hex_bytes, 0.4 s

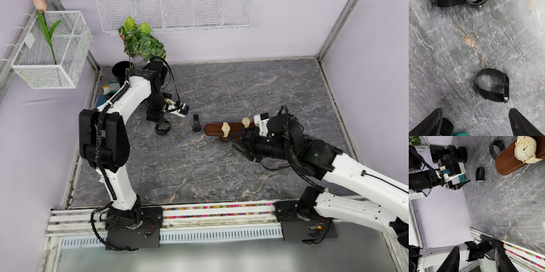R 76 622 299, -77 51 39, 45 86 -24, 40. L -184 745 485, 2 99 13, -21 13 -97, 74. Camera 841, -2 89 46, 100 2 0

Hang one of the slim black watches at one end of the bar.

8008008008008008009267F980E8107FC7FB800363
